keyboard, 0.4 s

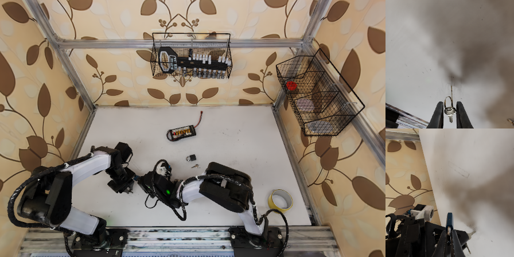R -236 817 374, -74 45 50, 36 89 -26, 3. L -289 852 343, 12 98 -14, 61 4 79, 12. Camera 892, -1 78 63, 100 1 0

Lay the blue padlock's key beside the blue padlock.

R> a3 f22 w3 k1 l2 x3 L> d15 f10 s10 x12
